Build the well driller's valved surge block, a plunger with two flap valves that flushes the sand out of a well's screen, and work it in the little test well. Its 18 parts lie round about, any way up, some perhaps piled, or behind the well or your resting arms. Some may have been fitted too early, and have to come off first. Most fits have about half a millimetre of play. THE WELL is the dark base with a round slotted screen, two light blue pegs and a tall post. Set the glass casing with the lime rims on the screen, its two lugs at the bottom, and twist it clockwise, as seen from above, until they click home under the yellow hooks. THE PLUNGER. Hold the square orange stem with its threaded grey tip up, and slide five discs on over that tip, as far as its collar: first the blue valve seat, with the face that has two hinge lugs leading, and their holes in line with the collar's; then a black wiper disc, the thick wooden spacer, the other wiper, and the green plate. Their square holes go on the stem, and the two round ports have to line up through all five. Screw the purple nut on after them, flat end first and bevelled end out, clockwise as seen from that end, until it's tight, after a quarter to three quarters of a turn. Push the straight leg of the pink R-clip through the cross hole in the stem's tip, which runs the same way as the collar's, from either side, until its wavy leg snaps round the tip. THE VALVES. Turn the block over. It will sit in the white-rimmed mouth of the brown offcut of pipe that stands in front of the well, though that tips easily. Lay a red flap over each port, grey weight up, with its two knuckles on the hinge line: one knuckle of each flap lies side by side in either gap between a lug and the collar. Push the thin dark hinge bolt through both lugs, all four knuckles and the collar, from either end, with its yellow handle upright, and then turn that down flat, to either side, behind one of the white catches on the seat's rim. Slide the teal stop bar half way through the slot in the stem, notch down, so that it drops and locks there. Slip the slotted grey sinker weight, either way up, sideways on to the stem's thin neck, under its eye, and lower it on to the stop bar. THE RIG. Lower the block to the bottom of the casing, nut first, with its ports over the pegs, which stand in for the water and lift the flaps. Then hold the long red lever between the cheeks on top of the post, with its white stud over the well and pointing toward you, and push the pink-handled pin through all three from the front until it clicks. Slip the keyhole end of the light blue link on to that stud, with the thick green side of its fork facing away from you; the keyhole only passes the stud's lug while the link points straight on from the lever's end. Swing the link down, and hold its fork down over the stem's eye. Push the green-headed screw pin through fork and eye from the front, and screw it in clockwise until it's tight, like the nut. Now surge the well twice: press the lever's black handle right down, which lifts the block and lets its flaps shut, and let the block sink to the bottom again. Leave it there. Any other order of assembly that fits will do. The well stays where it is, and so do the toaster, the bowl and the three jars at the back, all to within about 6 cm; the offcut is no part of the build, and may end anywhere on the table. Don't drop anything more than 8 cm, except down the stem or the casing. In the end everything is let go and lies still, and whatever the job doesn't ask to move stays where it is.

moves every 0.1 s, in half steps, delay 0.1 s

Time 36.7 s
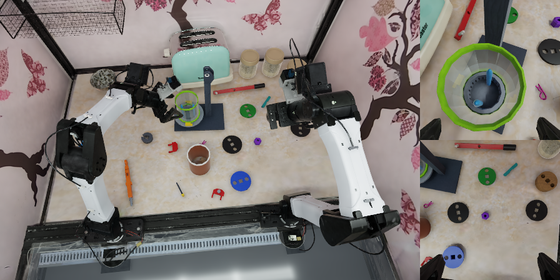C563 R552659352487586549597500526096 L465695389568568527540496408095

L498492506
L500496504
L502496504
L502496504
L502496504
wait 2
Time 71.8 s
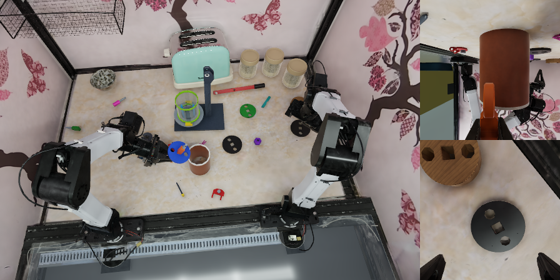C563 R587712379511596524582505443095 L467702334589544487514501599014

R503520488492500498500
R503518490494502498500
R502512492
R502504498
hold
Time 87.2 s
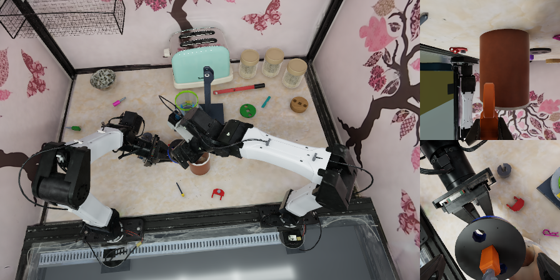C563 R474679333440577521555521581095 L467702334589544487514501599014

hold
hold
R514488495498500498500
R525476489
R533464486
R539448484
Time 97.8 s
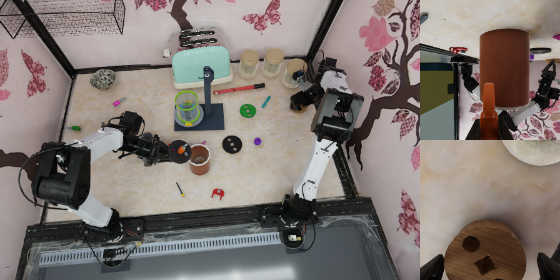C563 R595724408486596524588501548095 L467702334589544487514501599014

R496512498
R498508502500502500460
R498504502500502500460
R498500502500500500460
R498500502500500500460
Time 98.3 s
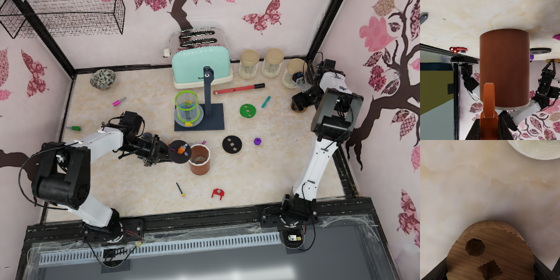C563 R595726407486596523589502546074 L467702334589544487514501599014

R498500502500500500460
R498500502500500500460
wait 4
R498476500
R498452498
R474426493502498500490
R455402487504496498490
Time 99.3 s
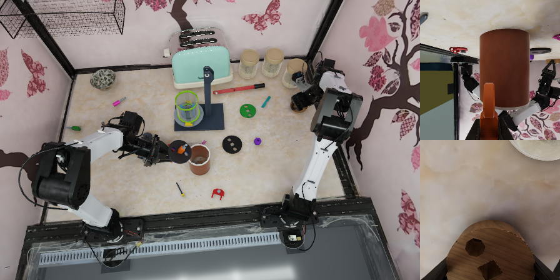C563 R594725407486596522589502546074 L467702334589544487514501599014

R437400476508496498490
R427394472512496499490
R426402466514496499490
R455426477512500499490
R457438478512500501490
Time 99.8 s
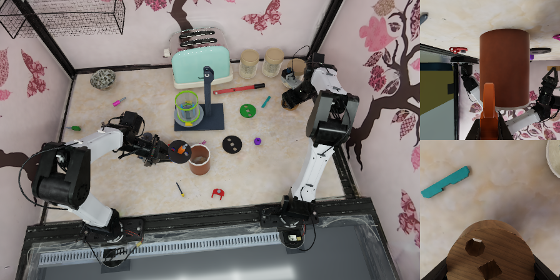C563 R580714402484596522586502551074 L467702334589544487514501599014

R453440475512500501490
R440434467512498501490
R449432477514498501490
R447426485516498501490
R447428487516500501490
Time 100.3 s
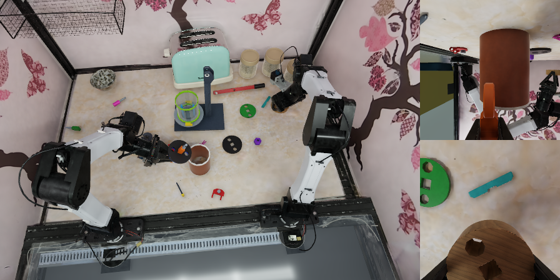C563 R567709396482596523584503555074 L467702334589544487514501599014

R435428482516498503490
R449436485514498503490
R449432485514500503490
R447432483514500503490
R437430476514500505490
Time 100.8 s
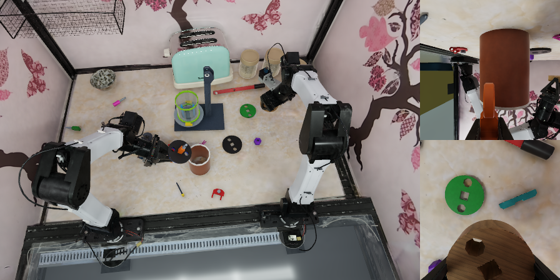C563 R555704394480595525582502557074 L467702334589544487514501599014

R449436477512498505490
R451434473512498505490
R452436469512500505490
R440432463512498507490
R452438467510498507490
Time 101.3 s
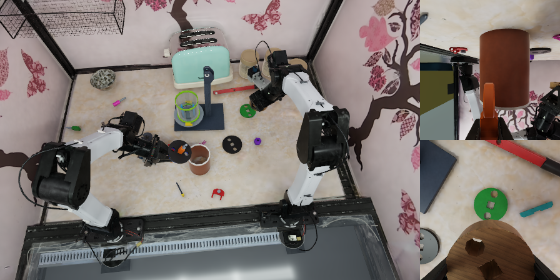C563 R543697390477594527580501560074 L467702334589544487514501599014

R454438465510498507490
R454440461510500507490
R445434453510498509490
R456438459510498507490
R460438458512498509490
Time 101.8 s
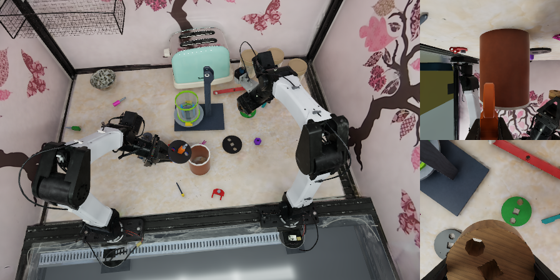C563 R528690383472592528576502565074 L467702334589544487514501599014

R461440454510500509490
R453438445509498511490
R460442456510498509490
R465444452509498511490
R467444448507500510490
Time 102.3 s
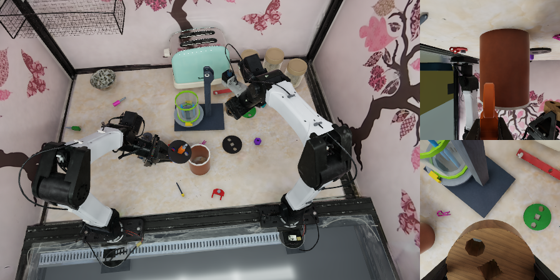C563 R519685375468590529573504568074 L467702334589544487514501599014

R460442438507498512490
R469444450509498511490
R473446448509498511490
R475446442507500512490
R468444432507498512490
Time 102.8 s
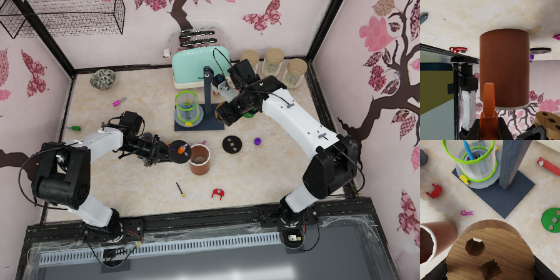C563 R510679366463588529570507571074 L467702334589544487514501599014

R475448444507498512490
R481448445507498512490
R483450441505498514490
R478448429505496514490
R481450443507498514490
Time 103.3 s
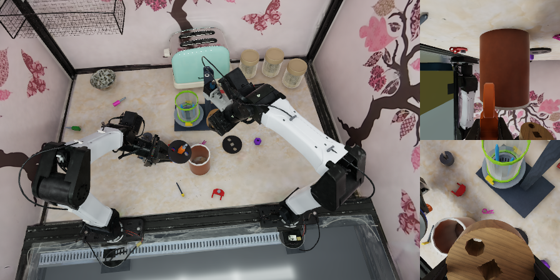C563 R502674354457586527566510575074 L467702334589544487514501599014

R477448447505498514490
R473452448505498516490
R463448440503496516490
R473448452505498516490
R470444462507500518490
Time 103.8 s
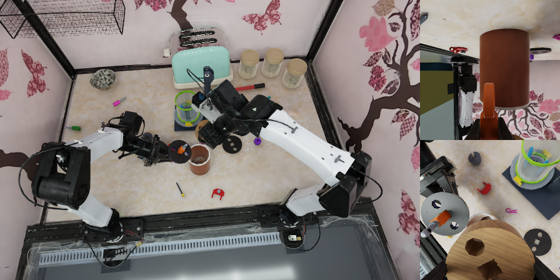C563 R494670341450584522560515579074 L467702334589544487514501599014

R468440470507500520490
R462436472509500521490
R461432476509498523490
R467434486509500523490
R476444497509502519490
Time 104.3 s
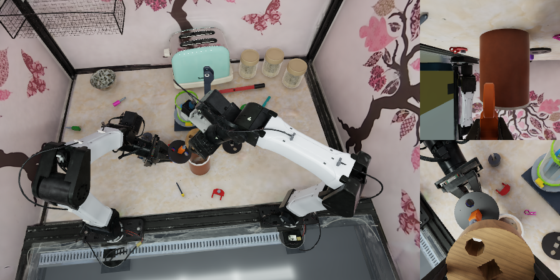C563 R487667332446582518556519581074 L467702334589544487514501599014

R482458503509504517490
R484468507509504515490
R483476509509504515490
R483482509507502512490
R485490509507502510490
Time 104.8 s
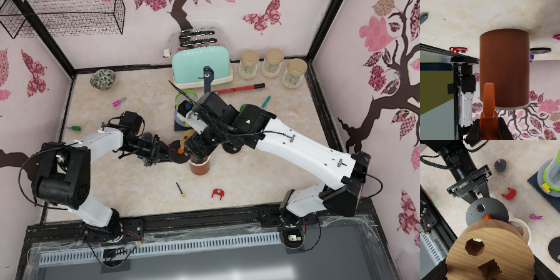C563 R484665330443580518555520581074 L467702334589544487514501599014

R487494509506502508490
R490492507506502508490
R491486510507502510490
R493482510507502510490
R495478510507502510490
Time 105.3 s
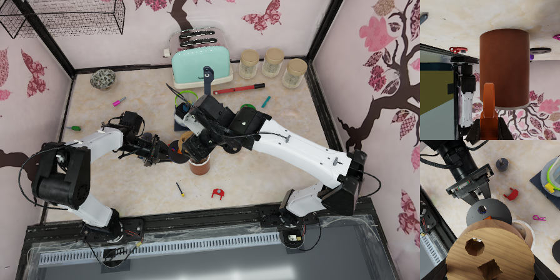C563 R482668330443580518555521581074 L467702334589544487514501599014

R495476510507502510490
R498476508507502510490
R498476508507502510490
R500478508508502508490
R502478506506502506490
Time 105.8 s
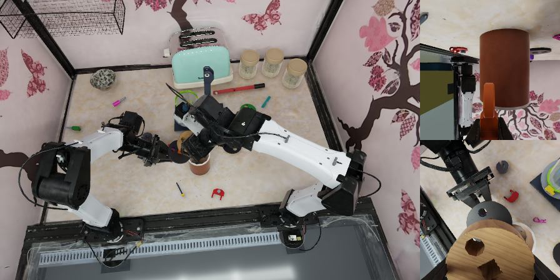C563 R481667331442579519555521581074 L467702334589544487514501599014

R504482504506502506490
R504486502
R502492500
hold
R500504500
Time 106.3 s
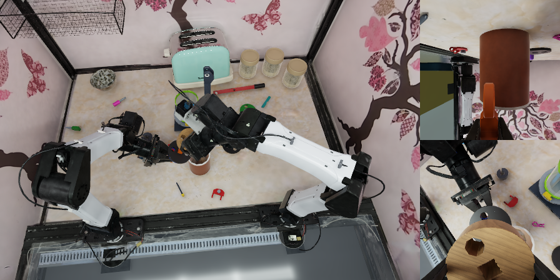C563 R481664331439577521554521581074 L467702334589544487514501599014

R500504500
R500504500
R500504500
R500504500
R500504500
R500504500
R500504500
R500504500
R498510500
R494516500
R492522500
R488520501
R484518501
R482516501
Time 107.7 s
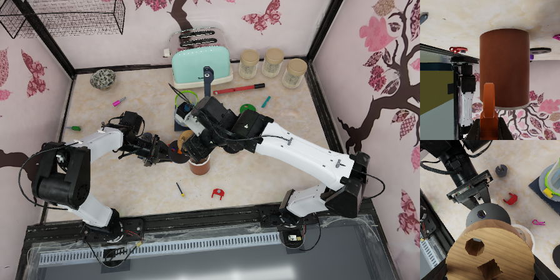C563 R481668331440577521555521581074 L467702334589544487514501599014

R484514503
R486514503
R486514501
R488514501
R490512499
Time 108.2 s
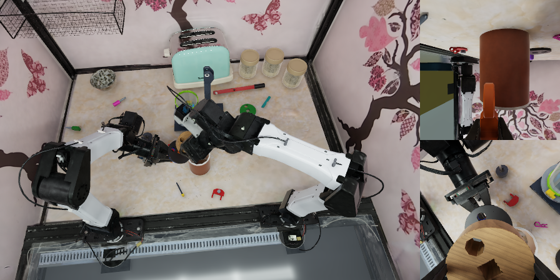C563 R480670331440577521555521581074 L467702334589544487514501599014

R492508500
R492506500
R492504500
R492504500
R494504500
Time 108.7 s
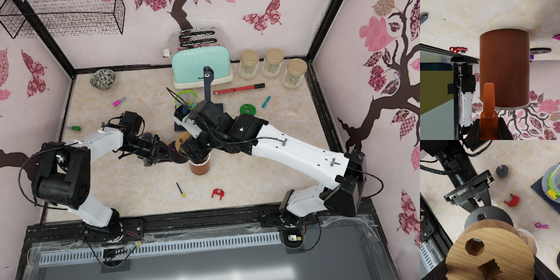C563 R479671331440577521555521581074 L467702334589544487514501599014

hold
hold
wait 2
R498506500
R496510500
R494516500
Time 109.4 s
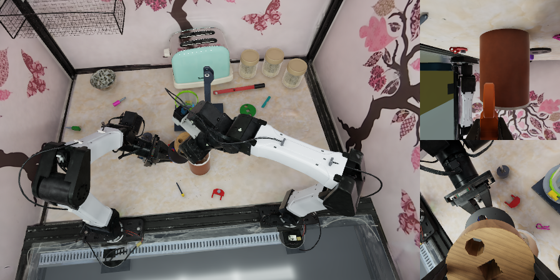C563 R479671331439577521555521581074 L467702334589544487514501599014

R492516502
R490518501
R488516503
R490514503
R492516504
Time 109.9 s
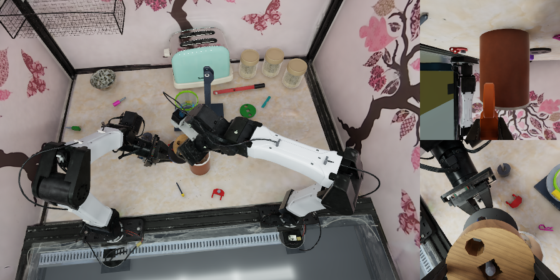C563 R477675331440577521554521581074 L467702334589544487514501599014

R492516504
R492516502
R494518502
R496512500
R498506500
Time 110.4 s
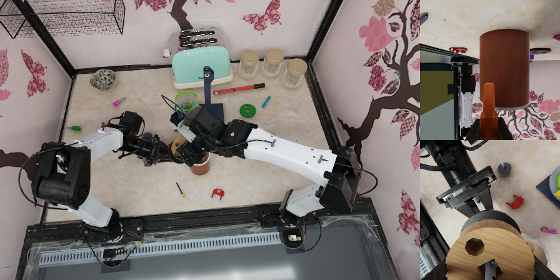C563 R475678332439577521554521581074 L467702334589544487514501599014

hold
hold
hold
R502502500498500500521
R500502500498500500521
R502502500500500500520
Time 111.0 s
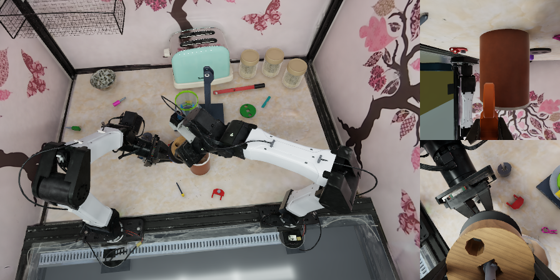C563 R475678332439577521555521581084 L467702334589544487514501599014

hold
R502504500
hold
R514490495498500498500
R525478489
R535466486
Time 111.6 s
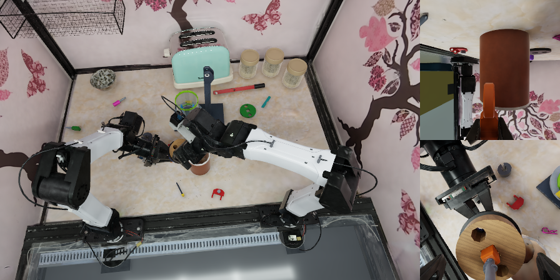C563 R476679331440577521555521581094 L467702334589544487514501599014

R541452484500500498500
R539436486
R535430488
R527444492
R522462495
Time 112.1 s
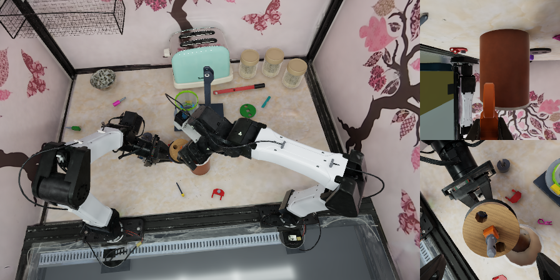C563 R480673329441578521555521581094 L467702334589544487514501599014

R516476495
R512478497
R510476499
R508474500504498504500
R506474500504498506500
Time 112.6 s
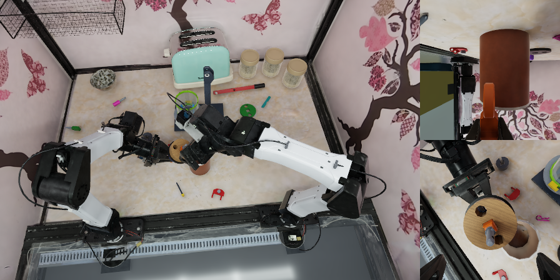C563 R482672329442579520556520581094 L467702334589544487514501599014

R504480498504498504500
R500490498
hold
R498504498
R498506498
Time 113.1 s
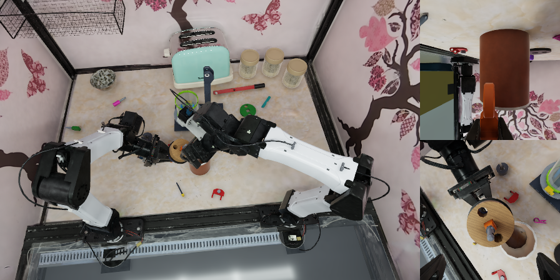C563 R483668329440577522555520581094 L467702334589544487514501599014

R498504500
R498504500
R498504500
R498504500
R500504500
R500504500
R500504500
R521520513500500494500
R545538527501500486500
R564554538503498480500
R553544523501498482500
R555542515501494482500
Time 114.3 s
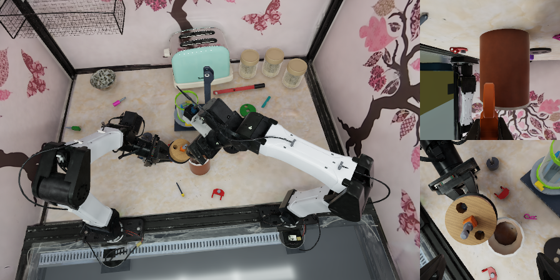C563 R488673334445580523557516580094 L467702334589544487514501599014

R559540515501492482500
R571552518501492480500
R577560524501494478500
R569562524499492478500
R565562526499490478500
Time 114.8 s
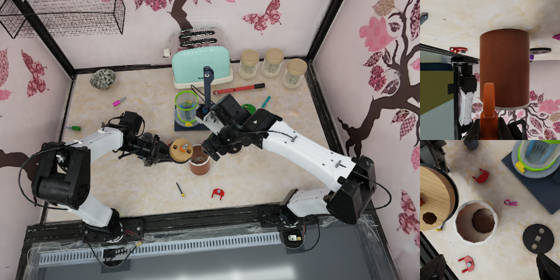C563 R501683340455587523558508581094 L467702334589544487514501599014

R554568531499490480500
R548578535497490480500
R538584540497490480500
R534582544497490484500
R532580544497490486500
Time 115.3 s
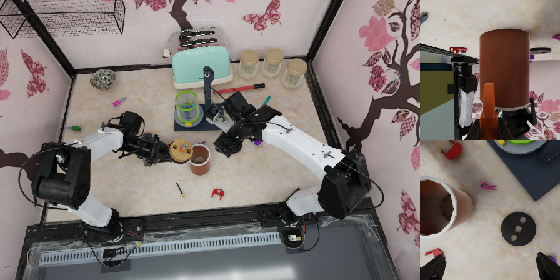C563 R510695349466592520556503583094 L467702334589544487514501599014

R530576542497492488500
R520558527498492492500
R519550515496492494500
R522546507496494494500
R524548505492494494500
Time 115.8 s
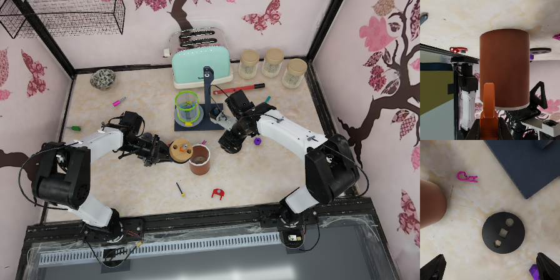C563 R515705355471594518554500584094 L467702334589544487514501599014

R524548499492496494500
R520542497492496494500
R518534495492496496500
R516532495492498496500
R516532493492498496500
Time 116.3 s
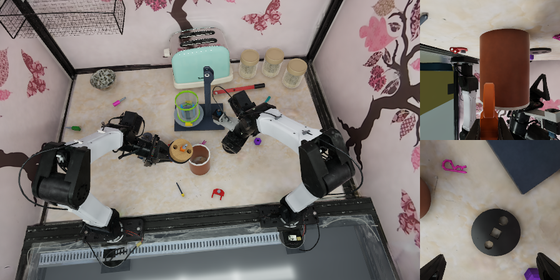C563 R518710357473595516552500585094 L467702334589544487514501599014

R514532493492498496500
R517532491490498495500
R515528491492498496500
R511524489492500498500
R507520486494500498500
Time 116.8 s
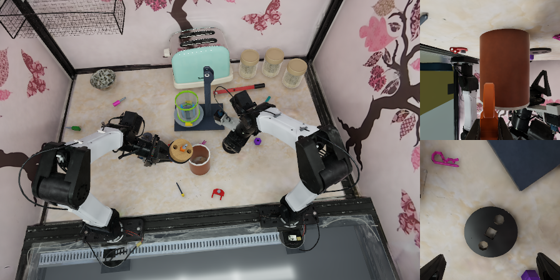C563 R520713358475596515552500586094 L467702334589544487514501599014

R507518486492500498500
R507518484492500498500
R507518484492500498500
R507516486492500498500
R505512490
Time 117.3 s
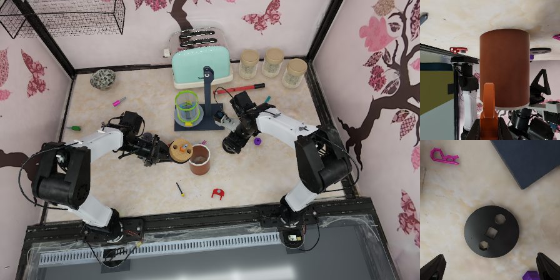C563 R520714357475596513552501586094 L467702334589544487514501599014

R504504494
R504502496
R502500496
R502500496
hold
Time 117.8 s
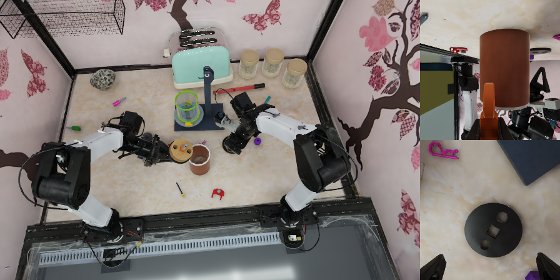C563 R521715357475596512552503586094 L467702334589544487514501599014

hold
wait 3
R496516508502500500500
R493532514504500502500
R491532516
R489534517
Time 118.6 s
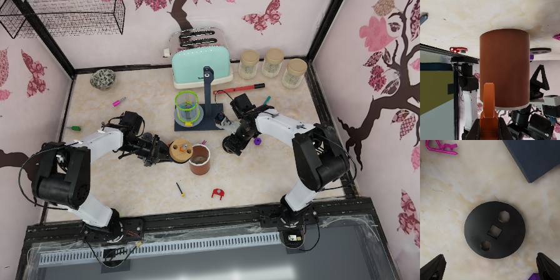C563 R521719356476597510552504586094 L467702334589544487514501599014

R487528521508500502500
R487526523508500502500
R489520519506500502500
R491516518506502502500
R491514516506502502500
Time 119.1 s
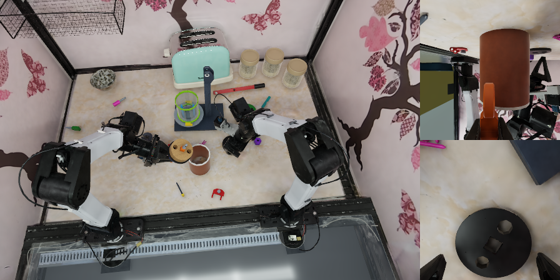C563 R520724358476596511552503586094 L467702334589544487514501599014

R491518512
R491520512
R491520512
R491516512
R493510512
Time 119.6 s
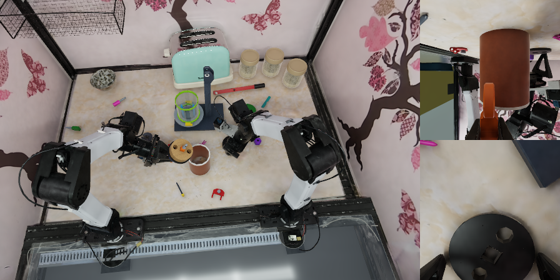C563 R520727358476596511552503586094 L467702334589544487514501599014

R493504510
R493502510
R496504508
R496504506
R496502506
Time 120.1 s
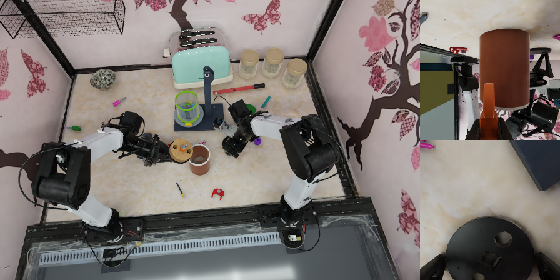C563 R520727359475596512552502586094 L467702334589544487514501599014

R498502504500502498460
R498502502500500498460
R500502502500500498460
R502502502500500498460
R502502502500500498460
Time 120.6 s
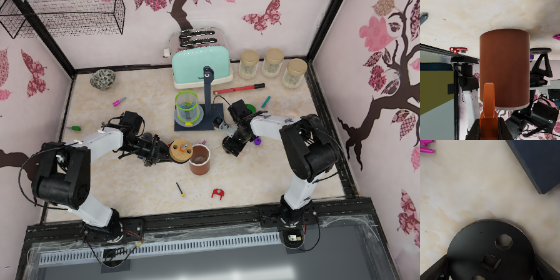C563 R519727359475596513552503585081 L467702334589544487514501599014

hold
hold
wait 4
R502480496498500498490
R504458492
R499426480496492500490
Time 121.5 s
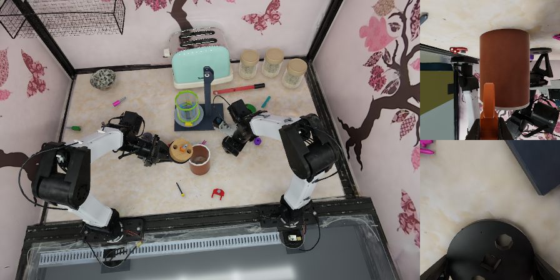C563 R519727359476596512552502585081 L467702334589544487514501599014

R492396467498486506490
R477368453505472516490
R463354438511460523490
R458358427510452527490
R458364423511448525490
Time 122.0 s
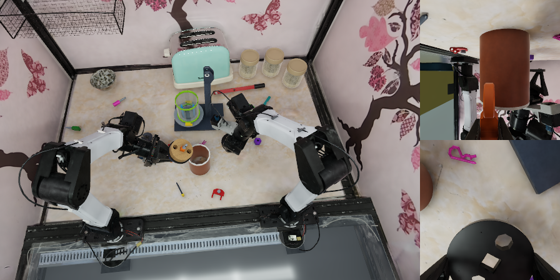C563 R516709352471595511540501592081 L467702334589544487514501599014

R460366422511448525490
R463366420511446525490
R461364420510446527490
R463364420512446529490
R456366423514446529490
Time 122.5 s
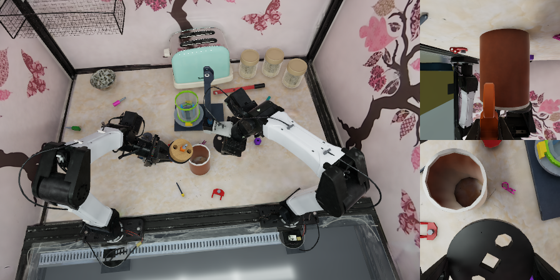C563 R508688342457590508510497599081 L467702334589544487514501599014

R452368425516446529490
R436380436514446529490
R423392446514446529490
R422416461510452527490
R427442474509460521490
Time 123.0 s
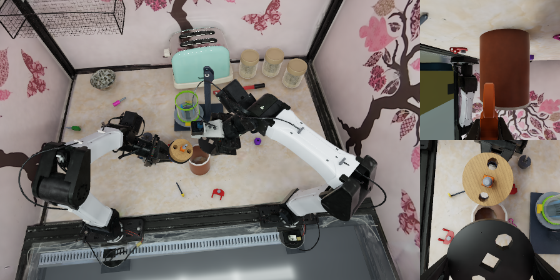C563 R497670334445584502483486598081 L467702334589544487514501599014

R443458483507468518490
R453456485507474518490
R459452488507478518490
R471452488507484518490
R477464489505486516490
